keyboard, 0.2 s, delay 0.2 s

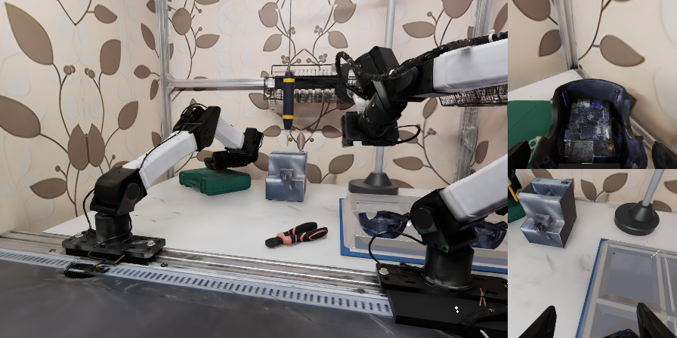R 246 69 714, 5 48 88, 100 -2 -4, 67. L -128 197 1221, -64 25 72, 75 2 66, 96. Camera 287, 0 18 98, 100 0 0

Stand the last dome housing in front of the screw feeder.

R> r12 w5 i3 q6 j1 x1
